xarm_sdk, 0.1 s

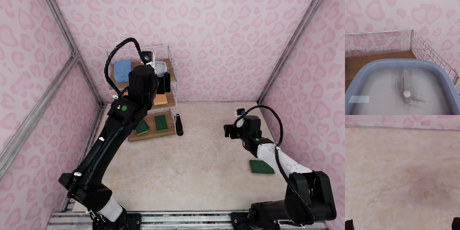R 416 -270 162, 81 7 -58, 9 -100 0, 92. L 424 126 496, 98 -10 -18, -10 -99 3, 90. Camera -113 57 894, 64 0 -77, -1 -100 -1
right.set_servo_cartesian([415.8, -269.8, 161.7, 179.9, -54.4, 5.1])
right.set_gripper_position(843)
left.set_servo_cartesian([424.4, 125.7, 496.5, 169.7, -79.4, 4.6])
left.set_gripper_position(822)

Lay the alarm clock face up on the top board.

right.set_servo_cartesian([415.7, -269.8, 161.7, 179.8, -54.5, 5.3])
right.set_gripper_position(850)
left.set_servo_cartesian([467.6, 120.9, 486.5, 180.0, -76.9, -5.9])
left.set_gripper_position(699)
